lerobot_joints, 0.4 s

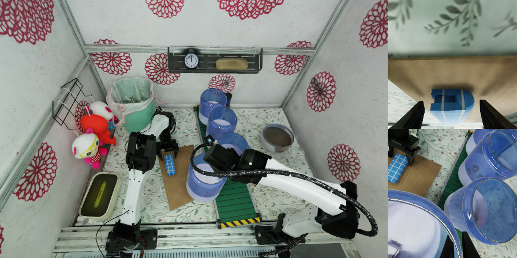R joints 61 85 83 -64 33 17, 240 -54 255, 67 5 -74, 46 -81 36, 9. L joints -15 144 120 -87 9 -25, 379 177 27, -36 -7 -93, 19 -98 0, 69. Camera -113 80 888, 62 -4 -78, -4 -100 2
{"right_j1.pos": 61.0, "right_j2.pos": 85.2, "right_j3.pos": 82.9, "right_j4.pos": -64.1, "right_j5.pos": 32.7, "right_j6.pos": 16.8, "right_grip.pos": 9, "left_j1.pos": -15.0, "left_j2.pos": 143.5, "left_j3.pos": 120.1, "left_j4.pos": -86.7, "left_j5.pos": 9.1, "left_j6.pos": -24.6, "left_grip.pos": 75}

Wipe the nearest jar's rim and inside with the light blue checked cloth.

{"right_j1.pos": 59.4, "right_j2.pos": 66.8, "right_j3.pos": 67.2, "right_j4.pos": -69.5, "right_j5.pos": 33.8, "right_j6.pos": 16.6, "right_grip.pos": 0, "left_j1.pos": -15.3, "left_j2.pos": 136.3, "left_j3.pos": 121.2, "left_j4.pos": -86.9, "left_j5.pos": 5.6, "left_j6.pos": -26.3, "left_grip.pos": 76}
